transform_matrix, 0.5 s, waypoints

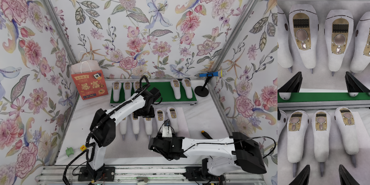R 194 -87 98, 77 -4 -63, -4 -100 1, 51. L 294 36 129, 12 3 -99, 4 -100 -2, 74. Camera -136 62 875, 64 1 -76, 0 -100 -1
right matrix: 0.632 -0.042 0.774 0.194 -0.017 -0.999 -0.040 -0.087 0.775 0.012 -0.632 0.098; gripper: 0.051
left matrix: 0.992 0.045 0.118 0.294 0.042 -0.999 0.027 0.036 0.119 -0.022 -0.993 0.129; gripper: 0.074

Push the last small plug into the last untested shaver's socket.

right matrix: 0.777 0.010 0.629 0.213 0.013 -1.000 0.000 -0.149 0.629 0.008 -0.777 0.113; gripper: 0.060
left matrix: 0.966 0.026 0.256 0.284 0.028 -1.000 -0.002 0.102 0.256 0.009 -0.967 0.140
